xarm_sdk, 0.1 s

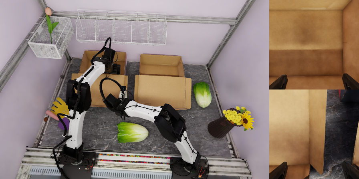R 336 78 63, 67 -2 -74, 0 -100 2, 91. L 560 188 106, 52 0 -85, 1 -100 1, 91. Camera -118 4 908, 55 1 -83, 5 -100 2
right.set_servo_cartesian([336.2, 77.9, 62.7, 178.1, -42.0, 1.3])
right.set_gripper_position(846)
left.set_servo_cartesian([559.5, 187.9, 106.3, 179.6, -31.6, 0.9])
left.set_gripper_position(849)

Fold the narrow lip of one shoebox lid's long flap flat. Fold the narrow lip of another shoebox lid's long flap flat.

right.set_servo_cartesian([347.9, 81.1, 46.3, 179.4, -41.5, 1.6])
right.set_gripper_position(849)
left.set_servo_cartesian([558.5, 188.0, 104.2, 179.5, -31.2, 1.2])
left.set_gripper_position(850)
